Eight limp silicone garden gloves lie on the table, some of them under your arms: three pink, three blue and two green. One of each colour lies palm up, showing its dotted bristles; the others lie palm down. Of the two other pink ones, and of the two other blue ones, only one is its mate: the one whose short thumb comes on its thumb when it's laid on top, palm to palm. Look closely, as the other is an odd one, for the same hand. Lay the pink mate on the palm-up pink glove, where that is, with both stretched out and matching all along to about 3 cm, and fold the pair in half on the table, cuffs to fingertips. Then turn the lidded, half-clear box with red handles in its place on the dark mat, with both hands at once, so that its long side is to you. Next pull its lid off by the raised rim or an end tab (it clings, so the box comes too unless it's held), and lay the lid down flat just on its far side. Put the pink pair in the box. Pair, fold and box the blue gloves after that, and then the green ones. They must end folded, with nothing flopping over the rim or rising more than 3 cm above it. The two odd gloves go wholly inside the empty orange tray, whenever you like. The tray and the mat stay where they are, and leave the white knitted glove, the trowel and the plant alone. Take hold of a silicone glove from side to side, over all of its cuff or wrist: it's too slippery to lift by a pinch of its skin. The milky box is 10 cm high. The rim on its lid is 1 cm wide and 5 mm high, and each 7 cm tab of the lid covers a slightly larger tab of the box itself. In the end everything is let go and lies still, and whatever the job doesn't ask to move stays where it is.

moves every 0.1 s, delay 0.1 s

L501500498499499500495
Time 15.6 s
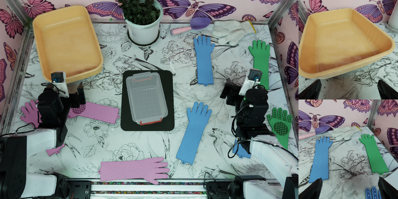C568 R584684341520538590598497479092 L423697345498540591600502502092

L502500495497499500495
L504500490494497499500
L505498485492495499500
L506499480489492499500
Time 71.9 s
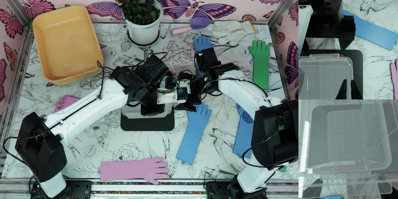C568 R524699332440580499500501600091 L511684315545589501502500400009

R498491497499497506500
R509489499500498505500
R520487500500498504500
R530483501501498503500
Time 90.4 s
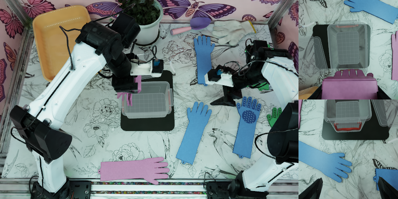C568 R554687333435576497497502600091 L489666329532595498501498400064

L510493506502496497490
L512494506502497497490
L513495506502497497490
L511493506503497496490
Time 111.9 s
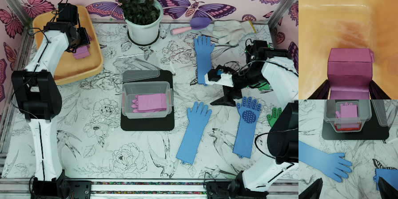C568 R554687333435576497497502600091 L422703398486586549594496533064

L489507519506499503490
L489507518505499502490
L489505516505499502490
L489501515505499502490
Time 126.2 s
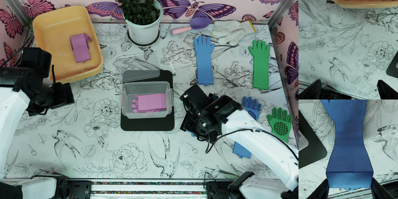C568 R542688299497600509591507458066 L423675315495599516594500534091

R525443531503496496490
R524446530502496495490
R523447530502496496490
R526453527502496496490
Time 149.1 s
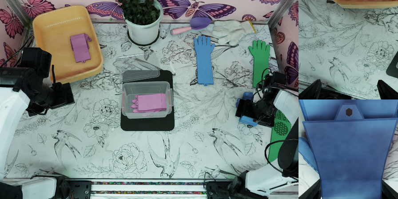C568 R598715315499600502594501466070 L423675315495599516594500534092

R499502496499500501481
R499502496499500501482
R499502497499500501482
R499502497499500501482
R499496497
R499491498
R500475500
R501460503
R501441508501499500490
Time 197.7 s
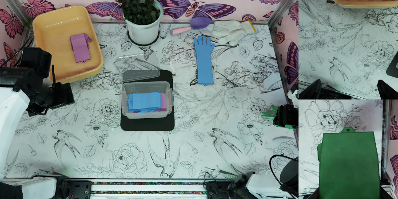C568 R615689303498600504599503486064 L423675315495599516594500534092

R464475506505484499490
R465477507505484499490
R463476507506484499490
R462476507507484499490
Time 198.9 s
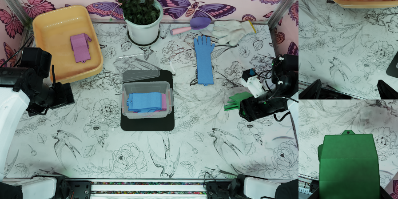C568 R582676311492599510593504535064 L423675315495599516594500534092

R463472509509484502490
R465473509509485502490
R464473510508484503490
R463474510508483503490
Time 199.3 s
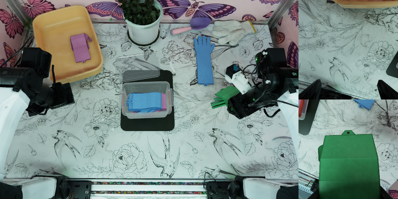C568 R571671314488598514586504551064 L423675315495599516594500534092

R465476510507484503490
R463476510507484503490
R462476510506483504490
R465477510506485504490
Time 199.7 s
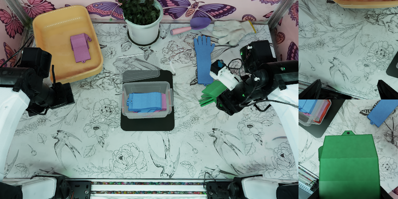C568 R559667317483597515576503565064 L423675315495599516594500534092

R463476509506484504490
R462475509506483505490
R464475508506484505490
R462477508506483505490
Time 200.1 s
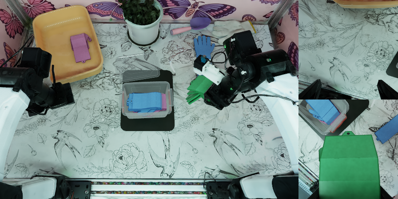C568 R548662320477596514563504577064 L423675315495599516594500534092

R461478507505482505490
R463479507505483505490
R461483507505482506490
R459487507505481507490
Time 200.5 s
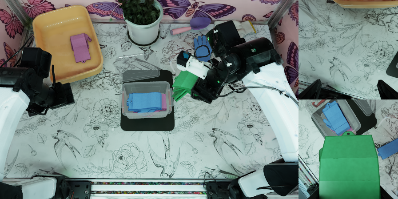C568 R535658324471595512548504588064 L423675315495599516594500534092

R464489505505483506490
R461493507505482507490
R459496508505482507490
R460495510506483508490
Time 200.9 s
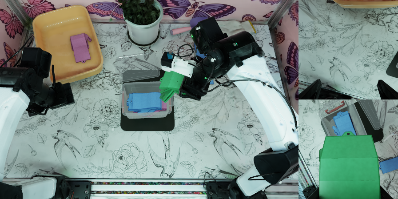C568 R525660326467594507534505594064 L423675315495599516594500534092

R457497511506482508490
R458497511506482509490
R459495511506483509490
R470493507505487508490
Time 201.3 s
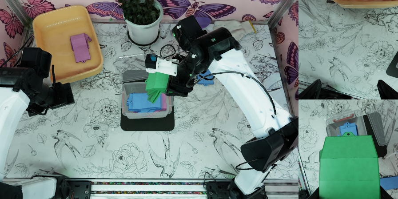C568 R512664329462593500515506599064 L423675315495599516594500534092

R475491505505489507490
R477490504505490507490
R476490504505490507490
R477492503504491506490
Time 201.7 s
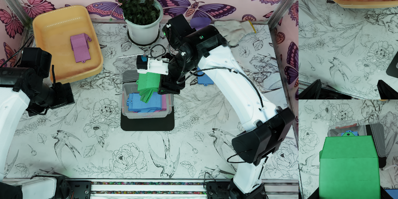C568 R506665331459591498506505600064 L423675315495599516594500534092

R480492503503492506490
R484490502503494506490
R485489501503495505490
R485489500503495505490
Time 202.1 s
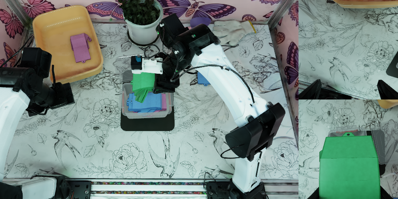C568 R503667332458591496501505600064 L423675315495599516594500534092

R484490501503494505490
R486491499502494505490
R490491499502496504490
R492489498502497504490
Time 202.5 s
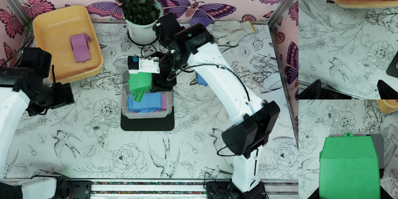C568 R500667333457590495497504600064 L423675315495599516594500534092

R493488497502498504490
R493488497502498504490
R493488497502498503490
R494489498502498503490
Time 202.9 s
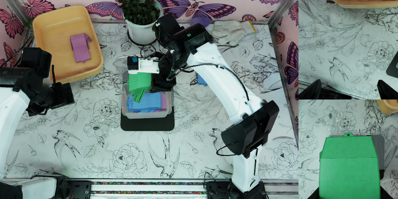C568 R500667333456590495496504600064 L423675315495599516594500534092

R496491499502499502490
R499497499
hold
hold
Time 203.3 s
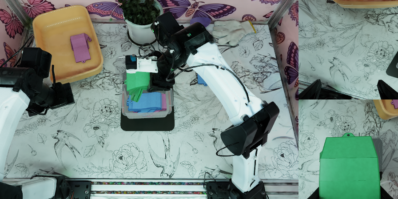C568 R498665332454589495495503600064 L423675315495599516594500534092

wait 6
R500505500500500498490
R500511501500500495490
R498524502501500491490
R498535504501501486490
R498546506500501482490
R498553509500502480490
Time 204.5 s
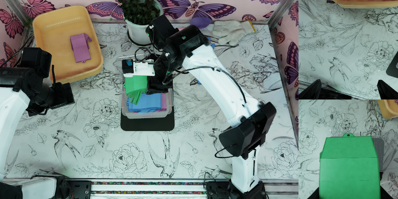C568 R497668331460591496493502600064 L423675315495599516594500534092

R503553510501503479490
R506546509502503480490
R517537508503503481490
R526534506503503482490
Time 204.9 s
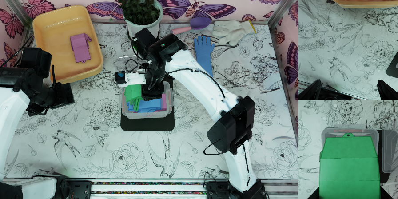C568 R496682331478597495492503600064 L423675315495599516594500534092

R533532505502503483490
R533528504502503485490
R530517504503502488490
R522507503503502492490
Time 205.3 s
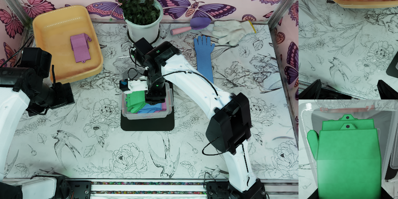C568 R502692331491599495493504600064 L423675315495599516594500534092

R519502503503501494490
R517502503503501495490
R517504503503501495490
R516505503503501495490
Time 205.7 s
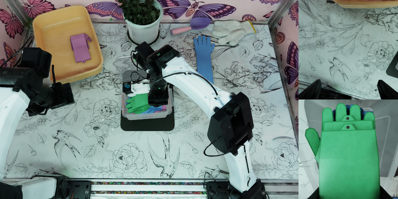C568 R505695330496600496494504600064 L423675315495599516594500534092

R515503504503501496490
R512503504503501497490
R510503504503501498490
R509503504503501498490
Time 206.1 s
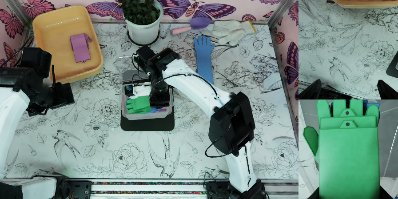C568 R507697330498600496494504600064 L423675315495599516594500534092

R508501504502501498490
R508499504502501498490
R507498504502501498514
R507498504502501498508
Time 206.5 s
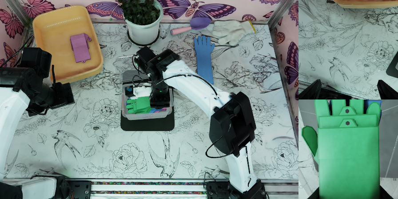C568 R507698330498600496494503600066 L423675315495599516594500534092

R507498504502501498505
R507498504
R507499503
R505499502
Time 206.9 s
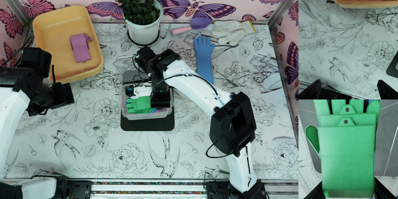C568 R508698330499600498495502600072 L423675315495599516594500534092

R503500500
hold
hold
hold
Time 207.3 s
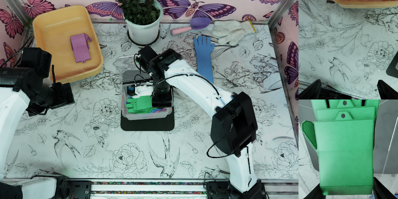C568 R509698331500600498495502600072 L423675315495599516594500534092

hold
R499495499
R498491499
R499481500
R498472501500501500500
R503467504500506501500
R509469504499510500500
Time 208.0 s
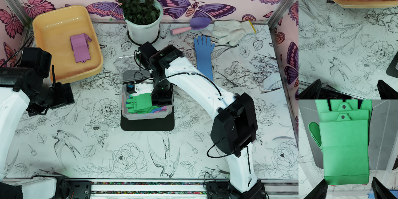C568 R508690332498600500496500600072 L423675315495599516594500534092

R519478505497517499500
R525484507497522498500
R528489509497526499500
R528491511497527499500
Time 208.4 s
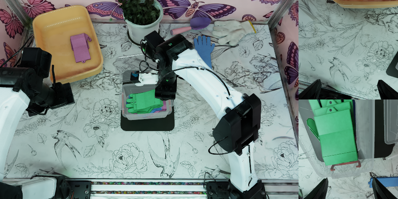C568 R515685335499600499514501599072 L423675315495599516594500534092

R527493513499528500514
R526495514500529501514
R525501514500529501508
R525506513499529500500
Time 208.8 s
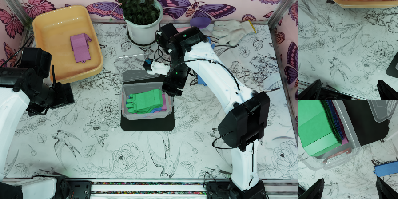C568 R525683339499600499540502592085 L423675315495599516594500534092

R524510514499529501500
R524512515500529501500
R524514516500529501500
R523512517501529501500
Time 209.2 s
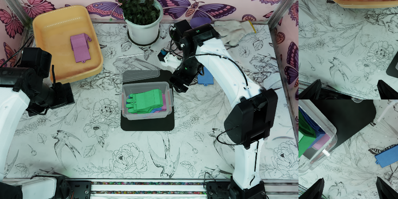C568 R534686342500600497561502579085 L423675315495599516594500534092

R523512518501529501500
R523513518501529501500
R523515517500529501500
R524518517500529501500
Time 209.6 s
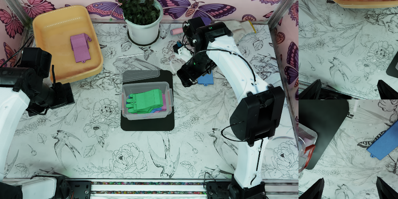C568 R543688347499600500583501556085 L423675315495599516594500534092

R523520517499529501500
R524523517498529500500
R521524517498527500500
R518525516497524500500
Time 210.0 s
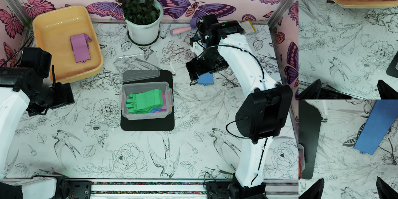C568 R552690351498600501595501531085 L423675315495599516594500534092

R514523515498521500500
R508517512499515501500
R506514512500513501500
R506514511499511501500
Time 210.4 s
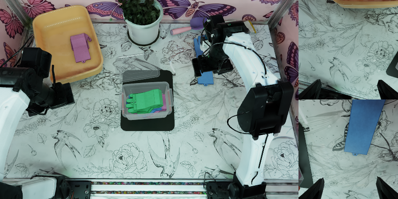C568 R556693353499600500599501516085 L423675315495599516594500534092

R506515511499510500500
R506516511499510500500
R505516510498509500500
R505516510498509501500
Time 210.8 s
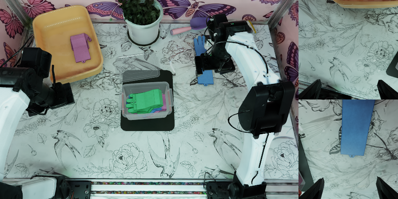C568 R559694354499600501600501507085 L423675315495599516594500534092

R506516510499509501500
R505515508498507500500
R502514507498505500500
R499514505498503500500
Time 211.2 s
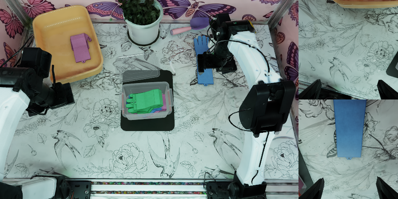C568 R561695356499600501600501501085 L423675315495599516594500534092

R498514504498502500500
R498513504
R498513504
R499511504
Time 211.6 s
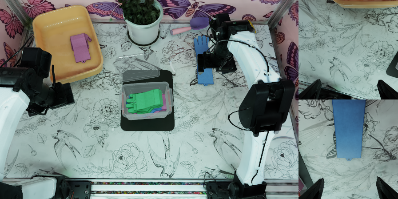C568 R561696356499600501600501500085 L423675315495599516594500534092

R499507503
R499501502
R499498502
R499498501
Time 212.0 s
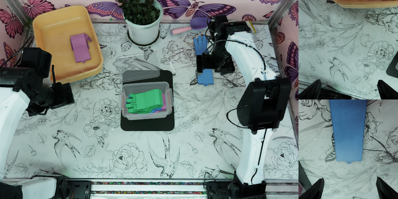C568 R561698357499600499600501499085 L423675315495599516594500534092

hold
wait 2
R500508500
R500516500
R500528499
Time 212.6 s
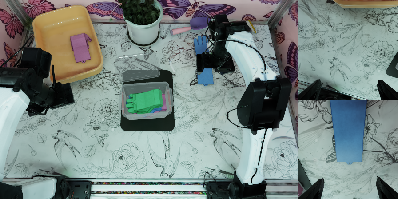C568 R560699358499600501600501499085 L423675315495599516594500534092

R499534497
R499532499
R499528501
R500525501
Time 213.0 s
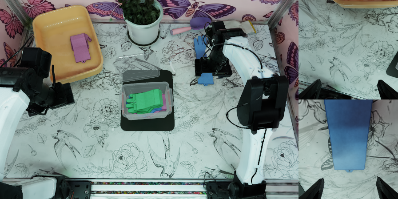C568 R560706357499600500600501499085 L423675315495599516594500534092

R500522499
R500519498
R500517498
R500517497
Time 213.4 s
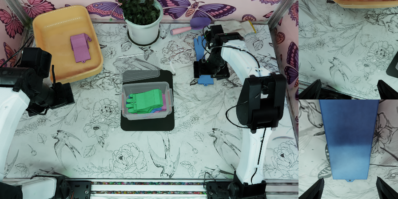C568 R560711358498600501600502499085 L423675315495599516594500534092

R500517496
R501518495
R501516495
R501513494
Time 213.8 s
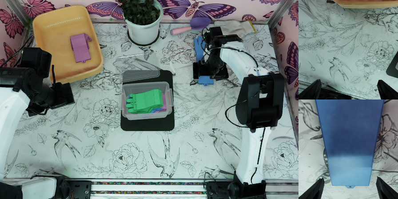C568 R560714358498600502600502499085 L423675315495599516594500534092

R501510494
R501508494
R501507494
R500507494
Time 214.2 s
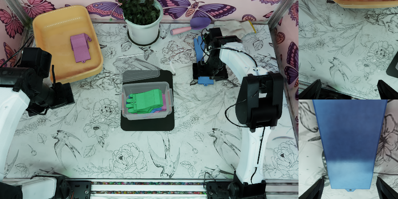C568 R560715358498600502600502498085 L423675315495599516594500534092

R500507494
R500505496
R501504497
R501504497
R500504497
R500504497
R500504497
R501504497
R501504497
R501504497
R500504497
R500504497
R500503497
R501502497
R501502497498501500465
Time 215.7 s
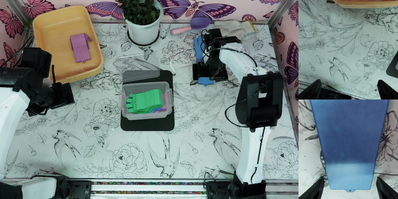C568 R560716358498600501600502498085 L423675315495599516594500534092

R501502497498501500465
R499502497498500501481
R499502498499500501485
R499502498499500501485
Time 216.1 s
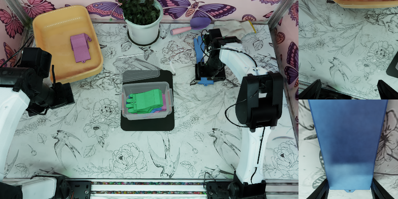C568 R560716358499600501600501498066 L423675315495599516594500534092

R499502498499500501485
R499499494499501501490
R499497491499502501490
R498493480498504501490
R496488471498507501490
R495485458496510500490
R493482452497512500490
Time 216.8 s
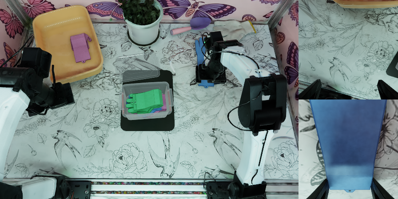C568 R561716353499600502600501495066 L423675315495599516594500534092

R491480461499510501490
R489479464501511501490
R487477469504511501490
R486477469506512501490
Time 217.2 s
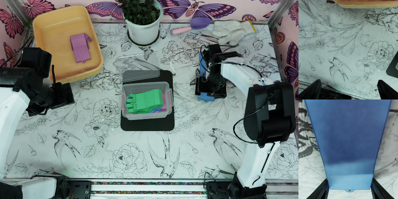C568 R559715337500600495599500485066 L423675315495599516594500534092

R483477470507512501490
R481478473508513502490
R480480473508514502490
R479482473507514502490
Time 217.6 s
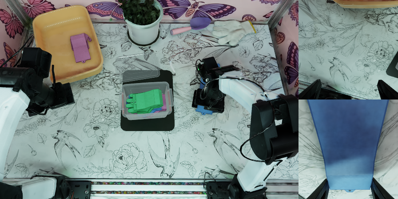C568 R554713321500600494597498474066 L423675315495599516594500534092

R478483472507514502490
R477484472507515502490
R475484472507515502490
R474485473507515502490
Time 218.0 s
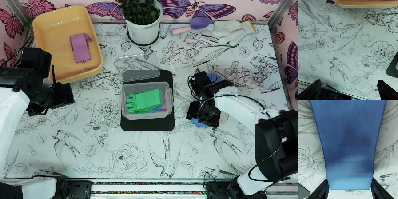C568 R549713309500600495594498465066 L423675315495599516594500534092

R473486473506516502490
R481487484506513502490
R480488484506513503490
R478489481506514503490
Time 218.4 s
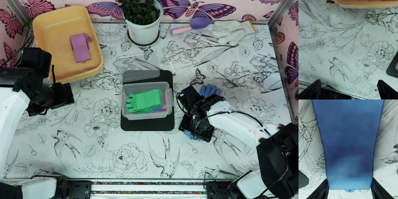C568 R542713298501600496590497456066 L423675315495599516594500534092

R473489474505514503490
R470490473505515503490
R470492474505516503490
R472493477505516503490
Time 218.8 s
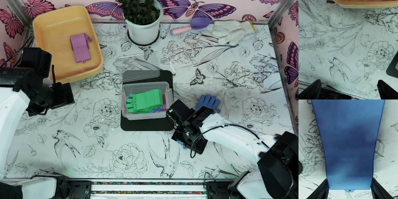C568 R535713288501600496586497448066 L423675315495599516594500534092

R474493480504515503490
R477493485505514504490
R479494488504513504490
R482494491504511503490
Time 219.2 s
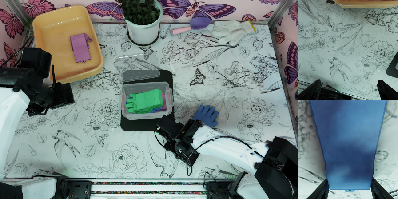C568 R527715278501600498579498439066 L423675315495599516594500534092

R484494494503509503490
R486495495503507503490
R488495497503506502490
R489495497502505502490
